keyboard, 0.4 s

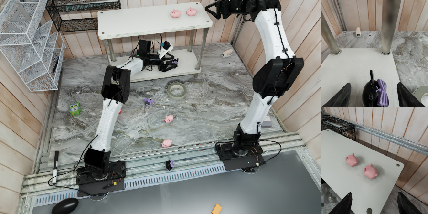R 220 412 815, -68 33 66, 68 -5 73, 66. L 76 723 819, 95 26 19, 19 0 -98, 67. Camera 831, 0 81 58, 100 0 0

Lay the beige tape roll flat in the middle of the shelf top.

R> a1 f8 s24 k2 e10 l1 L> a31 r27 s7 q3
